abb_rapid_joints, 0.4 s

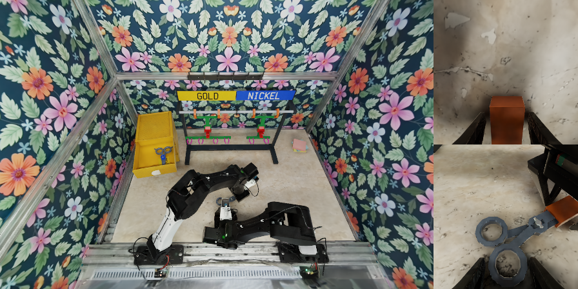R joints 84 115 56 -19 58 76, 182 23 18, 85 1 -53, 2 -100 0, 49. L joints -54 123 90 -47 1 6, 260 -54 14, 7 -14 -99, -87 -50 0, 44. Camera -117 68 886, 63 -1 -77, -1 -100 0
T_ROB_R: MoveAbsJ [83.5,115.1,56.4,-19.1,57.9,75.6], vmax, fine, tool0;
T_ROB_R: g_MoveTo 49.4;
T_ROB_L: MoveAbsJ [-54.2,123.3,90.3,-47.4,1.2,5.9], vmax, fine, tool0;
T_ROB_L: g_MoveTo 43.8;

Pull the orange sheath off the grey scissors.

T_ROB_R: MoveAbsJ [83.5,115.1,56.5,-19.4,57.6,75.5], vmax, fine, tool0;
T_ROB_R: g_MoveTo 35.1;
T_ROB_L: MoveAbsJ [-54.4,124.3,91.9,-47.7,0.9,5.5], vmax, fine, tool0;
T_ROB_L: g_MoveTo 23.4;
